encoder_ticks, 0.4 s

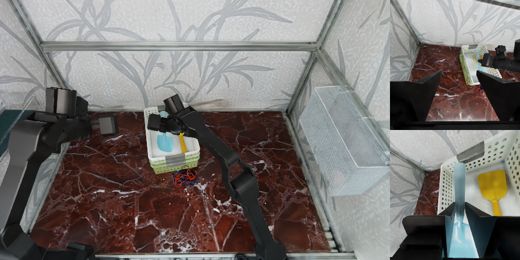R joints 35 132 128 -42 -6 37, 485 68 171, 50 49 -72, 16 -86 -48, 15. L joints -12 79 105 -69 -4 -14, 336 247 357, 71 -8 -70, 2 -99 13, 71. Camera -122 -55 887, 64 0 -77, -1 -100 0
2452,3552,3502,1573,1976,2468,15,1915,2952,3238,1259,2004,1888,71

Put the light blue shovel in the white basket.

2456,3577,3502,1564,1989,2447,0,1915,2952,3238,1259,2004,1888,70
